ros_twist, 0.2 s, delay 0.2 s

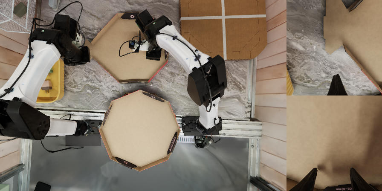R 370 -68 22, 0 -1 -100, 99 -14 0, 60. L 322 260 76, 0 1 -100, 10 -100 -1, 0. Camera 139 -13 739, 2 0 -100, -3 -100 0

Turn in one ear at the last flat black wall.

right_twist: {linear: {x: 0.000, y: -0.001, z: -0.006}, angular: {x: 0.00, y: 0.00, z: 0.00}}
right_gripper: {position: 0.060}
left_twist: {linear: {x: -0.003, y: -0.002, z: -0.030}, angular: {x: 0.00, y: -0.02, z: -0.10}}
left_gripper: {position: 0.000}
